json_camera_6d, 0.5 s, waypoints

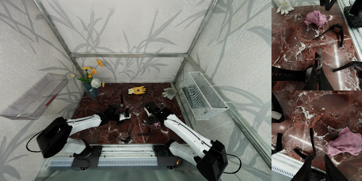R 116 239 678, -14 43 89, 90 -32 29, 31. L -73 255 724, 77 34 54, 6 81 -59, 3. Camera 800, 0 -64 -77
{"right": {"position": [0.116, 0.239, 0.678], "rotation": [-0.408, -0.846, 0.343, 0.902, -0.318, 0.291], "gripper": 0.031}, "left": {"position": [-0.073, 0.255, 0.724], "rotation": [0.636, -0.481, -0.604, 0.055, 0.809, -0.586], "gripper": 0.003}}

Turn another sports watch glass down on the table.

{"right": {"position": [0.116, 0.239, 0.678], "rotation": [-0.409, -0.842, 0.352, 0.903, -0.319, 0.287], "gripper": 0.032}, "left": {"position": [-0.060, 0.240, 0.737], "rotation": [0.440, -0.106, -0.892, -0.070, 0.986, -0.152], "gripper": 0.000}}
